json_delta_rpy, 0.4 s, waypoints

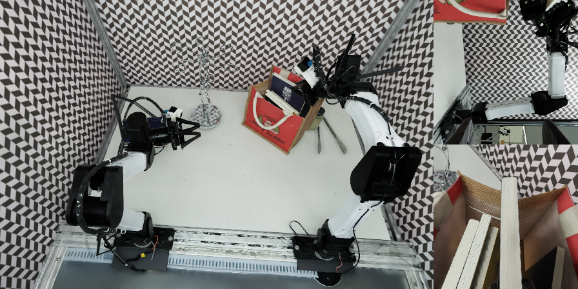R 482 -198 277, 61 59 -53, 77 -60 21, 13. L 297 141 240, 25 -97 0, 0 0 100, 46. Camera -170 45 867, 55 3 -83, 6 -100 0

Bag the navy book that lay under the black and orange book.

{"right": {"position": {"x": 14.6, "y": 0.7, "z": -58.5}, "rotation": {"roll": -1.7, "pitch": 1.4, "yaw": 0.0}, "grip": 0.00}, "left": {"position": {"x": 0.0, "y": 0.0, "z": 0.3}, "grip": 0.49}}
